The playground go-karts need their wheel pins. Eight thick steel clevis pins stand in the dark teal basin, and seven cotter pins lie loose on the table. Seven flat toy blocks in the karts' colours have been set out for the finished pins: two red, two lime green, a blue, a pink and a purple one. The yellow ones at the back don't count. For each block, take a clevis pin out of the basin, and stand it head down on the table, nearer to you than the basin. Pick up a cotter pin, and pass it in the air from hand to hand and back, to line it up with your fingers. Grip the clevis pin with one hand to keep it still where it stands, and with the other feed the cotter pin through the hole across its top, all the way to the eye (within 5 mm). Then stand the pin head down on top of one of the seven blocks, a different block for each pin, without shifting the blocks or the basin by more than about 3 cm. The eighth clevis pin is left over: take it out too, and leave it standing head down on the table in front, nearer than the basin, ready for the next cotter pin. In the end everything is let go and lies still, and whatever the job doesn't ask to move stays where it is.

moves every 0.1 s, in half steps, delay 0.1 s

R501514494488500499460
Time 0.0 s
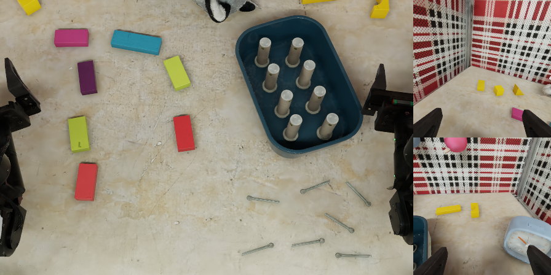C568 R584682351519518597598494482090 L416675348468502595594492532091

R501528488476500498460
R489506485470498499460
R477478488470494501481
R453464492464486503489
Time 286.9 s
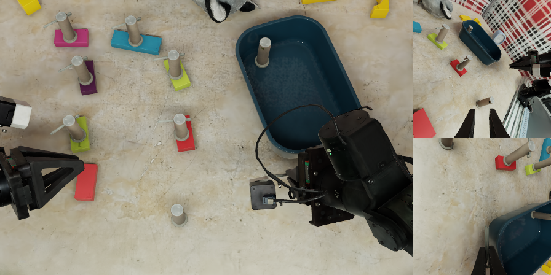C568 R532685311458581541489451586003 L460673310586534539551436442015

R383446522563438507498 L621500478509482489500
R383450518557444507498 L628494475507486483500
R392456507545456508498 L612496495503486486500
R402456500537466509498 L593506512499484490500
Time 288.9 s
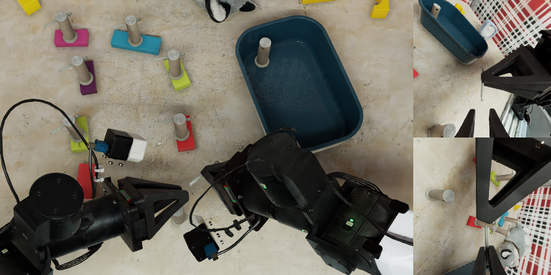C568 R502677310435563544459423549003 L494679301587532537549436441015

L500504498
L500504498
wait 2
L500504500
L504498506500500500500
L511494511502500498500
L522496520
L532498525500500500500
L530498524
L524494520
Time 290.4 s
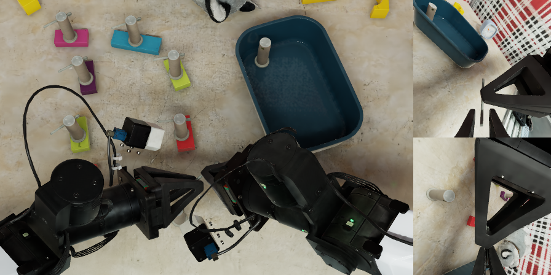C568 R502677309436563544459423550003 L499679305587533536549436441015

L502498504
L502498504
hold
hold
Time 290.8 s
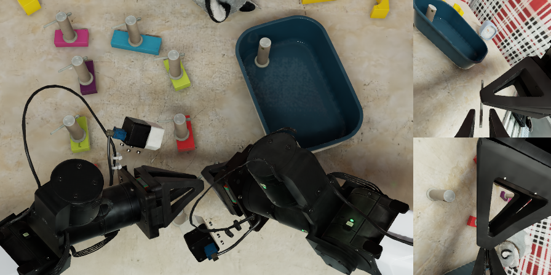C568 R502677309436563544459423550003 L499679305587533537549436441015

hold
L500498500500500500485
L500500500500500500485
hold
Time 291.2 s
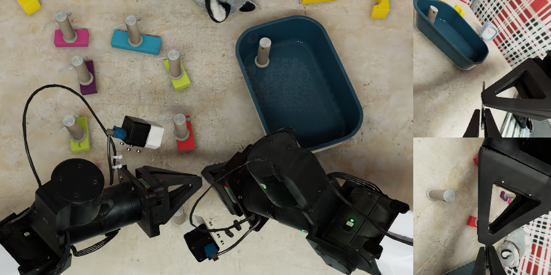C568 R502677309436563544459423550003 L499679306587533538549436441004

hold
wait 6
R500500500500500500514
R500500500500500500514
R500500500500500500511
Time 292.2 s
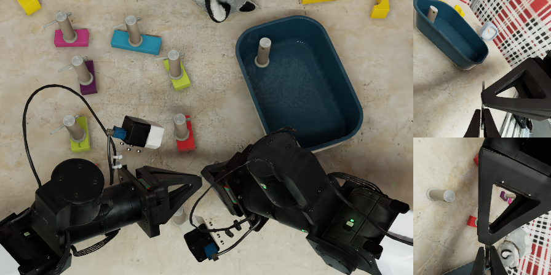C568 R502677309435563544459423550010 L499679306587533538549436441003

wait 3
R507500491496498500500
R517498485492494501500
R528482480481494514500
R538468479472496526500
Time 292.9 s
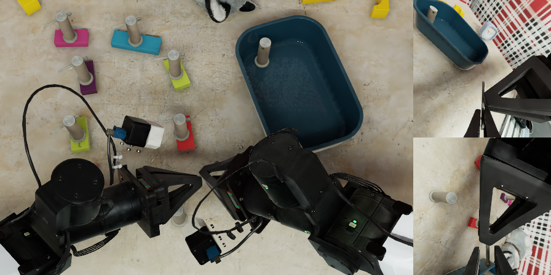C568 R503676308434562541459424550015 L499679306587532537549436441003

R549478486453502542500 L501508492509512507498
R551498484436504552500 L503514486517522517498
R546528480418504555500 L505520484534538525498
R534532475413500562500 L505528486545550532498
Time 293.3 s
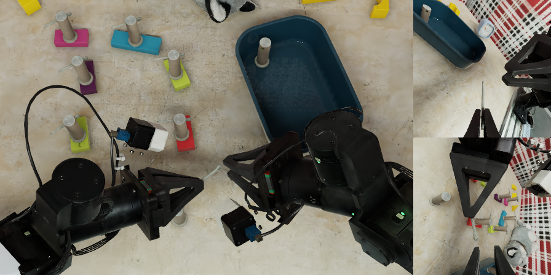C568 R511671309423554534478428565015 L500679304588533533547440435003

R524524478413496565500 L503536492557560535498
R523518482415494567500 L503540494565570535498
R519524490421494563500 L503542494567574529498
R518528495427494558500 L502540496564574521498
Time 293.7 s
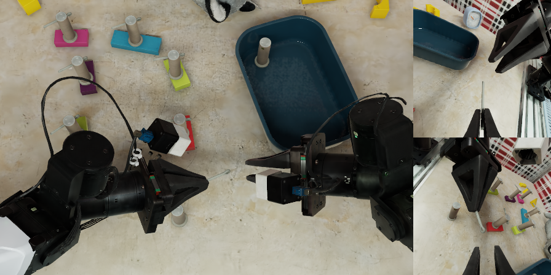C568 R518676310410540519500458591015 L501681306590539519533467412003

R501536488436492546500 L499538494553564514498
R489540485443492535500 L499534492543556508498
R478530480462492523500 L497528488528542504498
R476522480475492516500 L497522488518530502498
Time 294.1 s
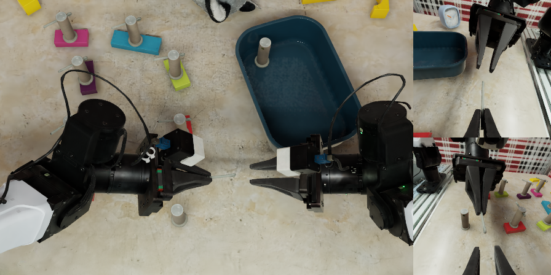C568 R518684310404526508506492599015 L503685309591541504508493401003

R482508481489494509500 L493516487508518501498
R493504487495496506500 L493512487502512502498
R501506490 L493510489498508502498
R503512488494498501500 L493512491494504504498
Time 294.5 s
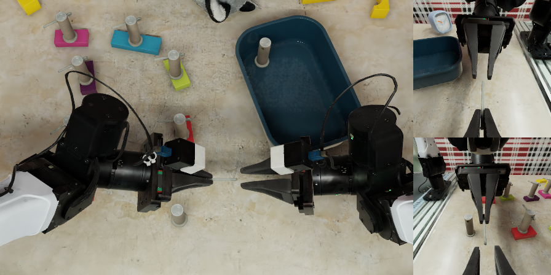C568 R515684309402521504504496600015 L503686309591541500499502400003

R505516486492500499500 L493512491494504504498
R505518486492500499500 L493512493494502504498
R505516488492500499500 L496510494494502502498
R501510494 L498506496
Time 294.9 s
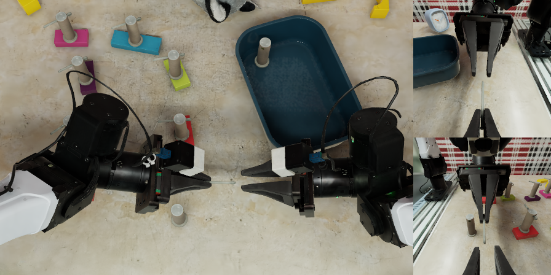C568 R516685308402521504503498600015 L502687308591542498497501400003

hold
hold
hold
hold
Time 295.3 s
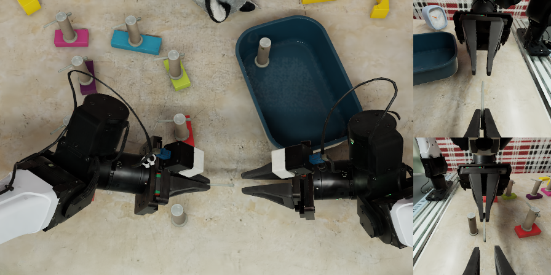C568 R516686308402521503503500600015 L502688307591542496497499400003

R496500502502502500500
R491498507502504502500
R480502504502502500500
R472506502
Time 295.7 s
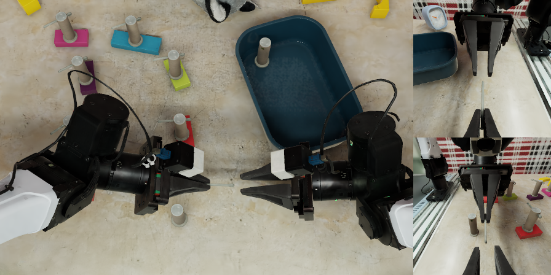C568 R515686307402520503503500600015 L502688307591542496497499400003

R474504504502502498500
R481502508
R491500511502506498500
R495498512502506500500
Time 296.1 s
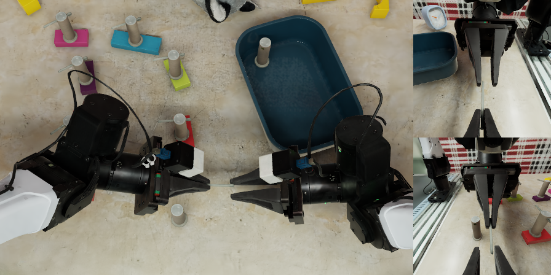C568 R511687306402520501501501600015 L502688307591542496496499400003

R497500512
R497500512
R499500510
R499500510504504498500
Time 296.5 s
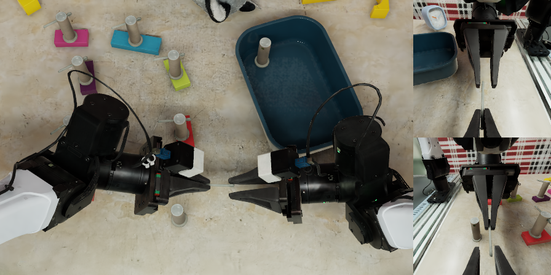C568 R511687306402520501501501600015 L502688307591542496496499400003

R499500508
R499498508
R499498506
R498498504
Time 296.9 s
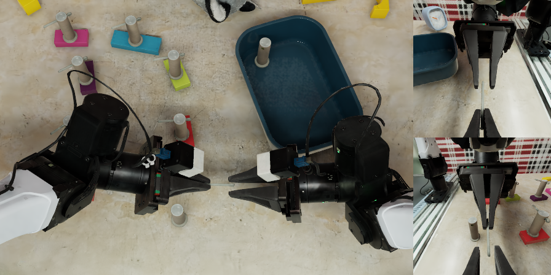C568 R511687307402520503503501600015 L502688308591542496496499400003

R498498502
hold
hold
R500498500500500500485
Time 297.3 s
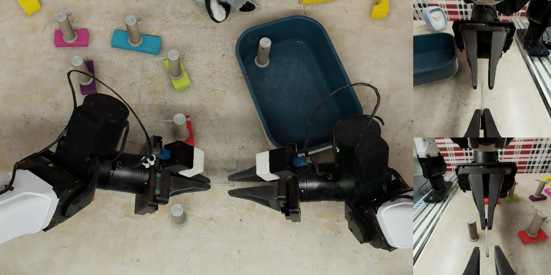C568 R511687307402521503503500600015 L502688308591542496496499400003

R500498500500500500485
R500498500500500500495
hold
hold
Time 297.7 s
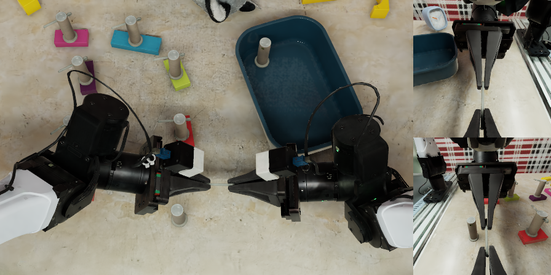C568 R511687307402521503503500600003 L502688308591542496496499400003

hold
hold
hold
hold
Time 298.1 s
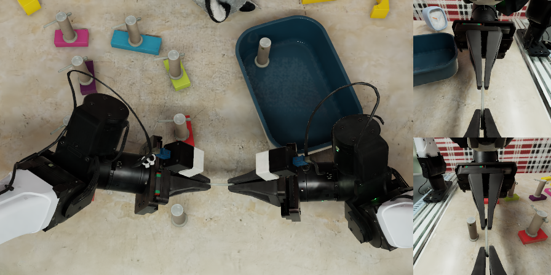C568 R511687307402521503503500600003 L502688308591542496496499400003

hold
L498500500500498500540
L500500500500500500540
L500500500500500500528
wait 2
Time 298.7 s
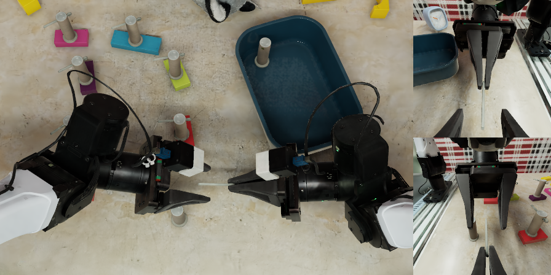C568 R511687307402521503503500600003 L502688308591542497497499400042

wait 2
L486500499
L474500500
R498498498504500504498 L467498485506500498500
R496500498508502505498 L467496461508502495500
R493512491508502505498 L475520446507506493500
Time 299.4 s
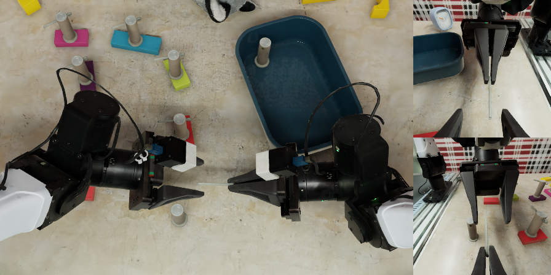C568 R510687307402520503503498600003 L499687309591542500499501400043

R494530480504504502498 L484542453509506493500
R496546474 L487578465502506498500
R498548472498506500498 L486600475494504501500
R500548476496506498498 L487586483492504503500
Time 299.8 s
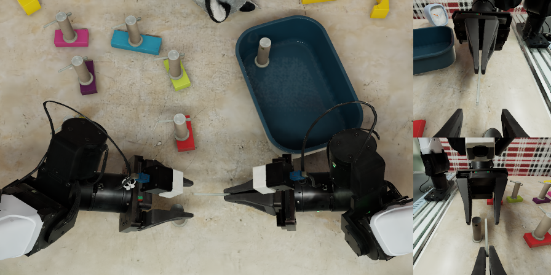C568 R509690303402519503502496600003 L495695303591541500499502400043

R500544480494506497498 L491558485
R497526490498506498498 L495518492504504496500
R494514497 L497506492504504496500
R492510499 L495504488
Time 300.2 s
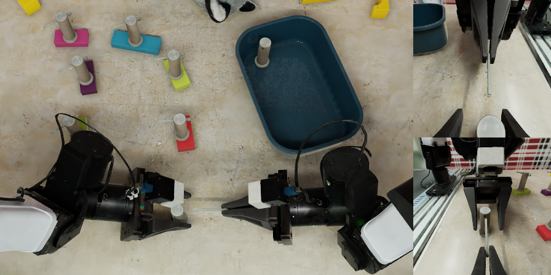C568 R508696300402520503502499600003 L494704302590543499499500400043

R494510499 L495508486
R498512500 L493508485
R502512502496504498498 L493508485
R504512502496504498498 L493508487
